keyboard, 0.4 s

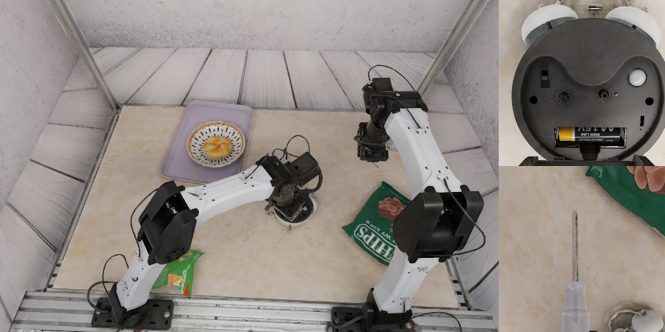R 318 665 481, 13 97 20, -10 22 -97, 17. L 102 771 379, 19 96 20, 72 1 -69, 55. Camera 867, 0 83 55, 100 0 0

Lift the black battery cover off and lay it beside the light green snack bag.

R> x17 L> a52 f16 s15 k1 e1 j1 x10
